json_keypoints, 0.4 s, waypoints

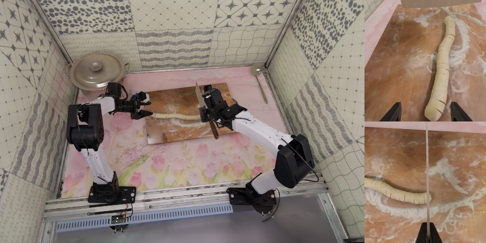R 340 -105 157, 62 15 -77, 25 -97 1, 3. L 395 171 88, 24 -86 -46, -97 -21 -11, 55. Camera -185 20 944, 51 -1 -86, 1 -100 2
{"right": {"points": [265.3, -123.4, 249.3, 337.2, -93.7, 157.1, 343.0, -116.1, 157.4]}, "left": {"points": [366.2, 274.1, 142.8, 358.2, 163.4, 83.6, 430.9, 179.3, 91.5]}}

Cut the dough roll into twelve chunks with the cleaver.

{"right": {"points": [262.4, -121.5, 242.1, 330.9, -95.4, 146.6, 335.7, -114.9, 146.8]}, "left": {"points": [356.3, 284.7, 124.7, 344.7, 173.1, 67.7, 418.3, 191.3, 67.4]}}
